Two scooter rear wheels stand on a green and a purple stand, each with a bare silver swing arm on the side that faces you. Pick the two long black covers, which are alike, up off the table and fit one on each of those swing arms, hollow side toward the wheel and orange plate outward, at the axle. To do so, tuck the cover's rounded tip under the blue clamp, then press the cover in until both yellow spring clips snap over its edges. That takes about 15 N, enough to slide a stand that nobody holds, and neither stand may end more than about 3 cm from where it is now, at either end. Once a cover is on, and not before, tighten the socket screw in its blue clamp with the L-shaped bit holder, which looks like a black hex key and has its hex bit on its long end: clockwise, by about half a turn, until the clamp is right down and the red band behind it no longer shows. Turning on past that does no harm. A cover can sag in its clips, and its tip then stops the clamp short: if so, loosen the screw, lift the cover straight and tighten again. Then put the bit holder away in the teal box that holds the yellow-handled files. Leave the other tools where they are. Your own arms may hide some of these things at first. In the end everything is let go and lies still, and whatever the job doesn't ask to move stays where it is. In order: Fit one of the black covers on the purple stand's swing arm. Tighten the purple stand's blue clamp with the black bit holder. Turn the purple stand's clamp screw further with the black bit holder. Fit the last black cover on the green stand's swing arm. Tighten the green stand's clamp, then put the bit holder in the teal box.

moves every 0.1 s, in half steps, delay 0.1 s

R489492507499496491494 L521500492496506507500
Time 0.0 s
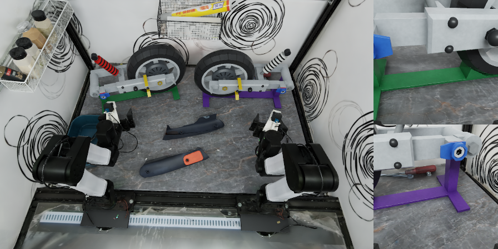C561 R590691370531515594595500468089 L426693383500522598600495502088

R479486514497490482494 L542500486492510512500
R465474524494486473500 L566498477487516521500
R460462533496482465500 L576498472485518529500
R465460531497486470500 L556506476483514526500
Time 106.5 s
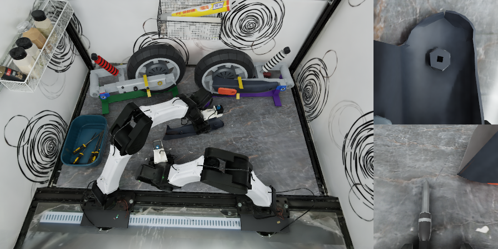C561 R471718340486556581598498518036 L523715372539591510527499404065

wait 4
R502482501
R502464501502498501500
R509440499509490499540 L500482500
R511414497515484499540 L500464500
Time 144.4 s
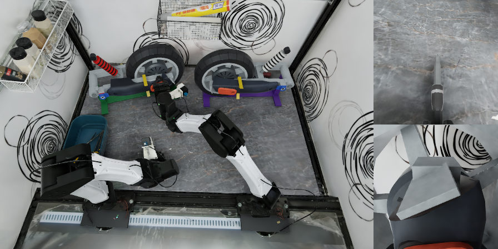C561 R469684416477502597500600498056 L463713342493560580597487519009

L510442579520518443491
L515432583526520439491
L516426581530522438491
L514418580533524437491
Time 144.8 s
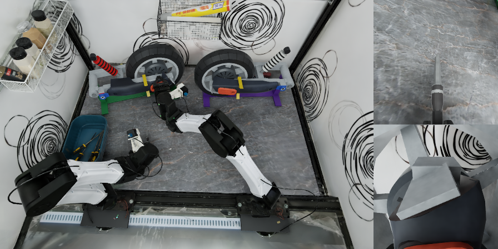C561 R469684416477502597500600498056 L455711352505558581592465519009

L511408577537526436491
L510396575540526433491
L504388566544526434491
L498384560544526436491
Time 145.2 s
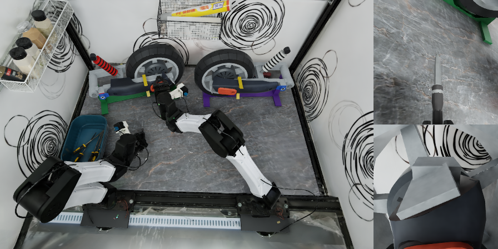C561 R469684416477502597500600498056 L449708362520549585578440516009

L486376550545524439491
L478368541544522436491
L467368525541518438491
L456372513539516439491
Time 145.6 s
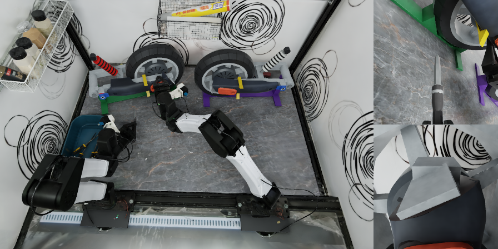C561 R469684416477502597500600498056 L440699370532533589558419509009

L449388501532510445491
L447400494528508452491
L457416488525508462491
L452430487521504469491
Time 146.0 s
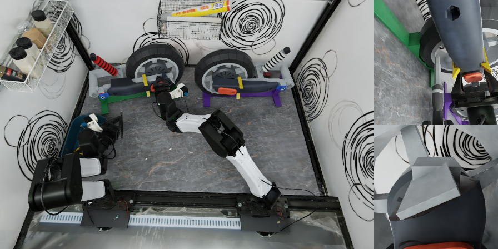C561 R469684416477502597500600498056 L428690371534517593532405506009

L450444486517502474491
L450454486514502477491
L464458488514504483491
L474460496516504488491
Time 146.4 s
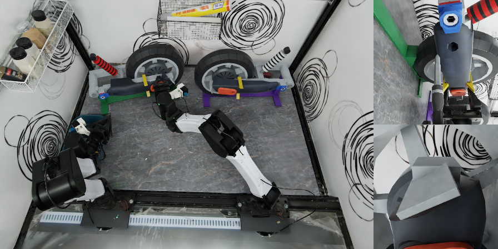C561 R469684416477502597500600498056 L417688369531513594515401509009

L479460502517504493491
L479460506518504497491
L479454508521502500491
L480450510522502503491
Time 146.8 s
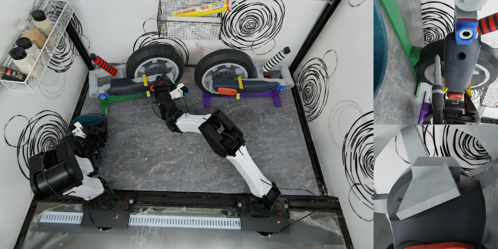C561 R469684416477502597500600498056 L413690368530513594504401512009

L482450509522502505491
L487448515523502507491
L491450520523504507491
L494452525523504505491
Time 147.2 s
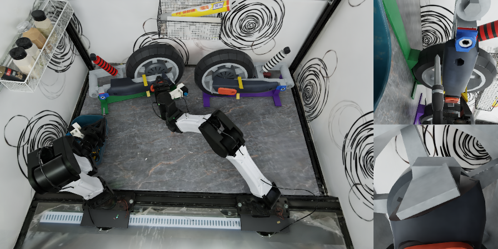C561 R469684416477502597500600498056 L411690368530512595499401512009

L496452520523504507491
L496448513524502510491
L499446510523502514491
L499448510523502514491
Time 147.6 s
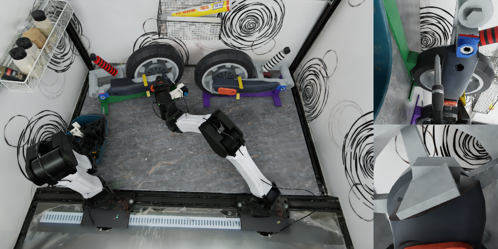C561 R469684416477502597500600498056 L410691370530510595496401512009

L499452510521502513491
L499452510521502513491
L498456508519502512491
L499464504516502509491
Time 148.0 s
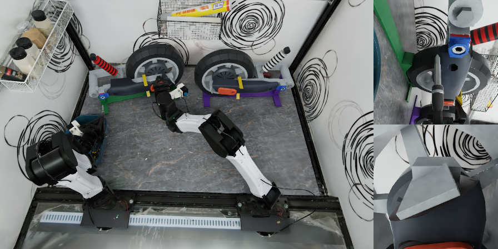C561 R469684416477502597500600498056 L410688371530507595499400508009

L500476500510502507491
L502488501505502504491
hold
hold
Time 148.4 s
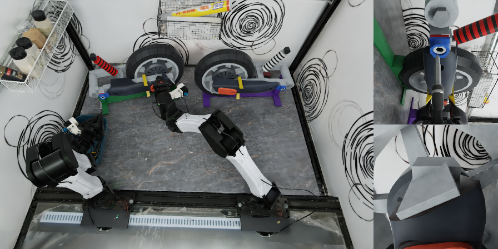C561 R469684416477502597500600498056 L410684371530503595502400502009

hold
hold
hold
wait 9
L501502503
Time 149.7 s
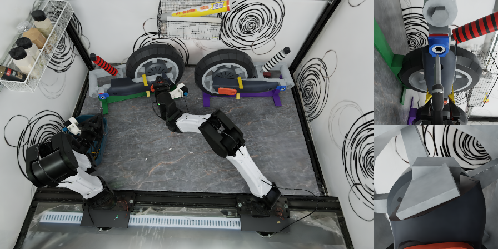C561 R469684416477502597500600498056 L410684371531503595502400502009

L504500508
L505498512
L505498516500496500491
L501500517
